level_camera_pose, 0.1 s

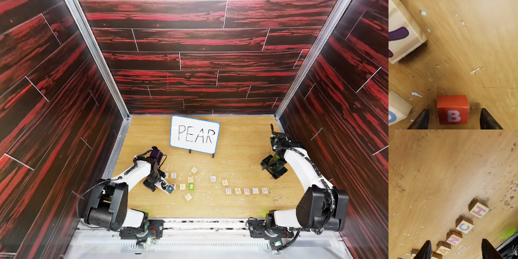R 377 775 339, 0 100 -1, 55 -1 -84, 51. L -206 867 315, -1 100 0, -53 -1 -85, 52. Camera 891, 0 78 63, 100 0 0
R594694335500600499555499416051 L448717329499600500447499415052

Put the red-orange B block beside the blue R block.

R594694335500600499555499416052 L449718329499600500447499415052
